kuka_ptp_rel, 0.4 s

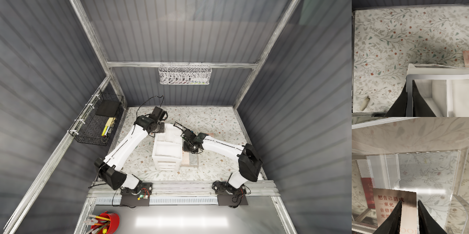R joints 48 95 68 -46 3 53, 236 -39 89, 21 19 -96, -6 -98 -20, 28. L joints -31 85 91 -69 -14 -25, 317 167 247, 49 -1 -87, -4 -100 -2, 9. Camera -106 47 894, 63 0 -78, 0 -100 0

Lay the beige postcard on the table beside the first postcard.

R: PTP_REL {A1 0.00, A2 0.09, A3 -0.59, A4 1.26, A5 -0.32, A6 0.74}
R: GRIP(24.8)
L: GRIP(0.0)
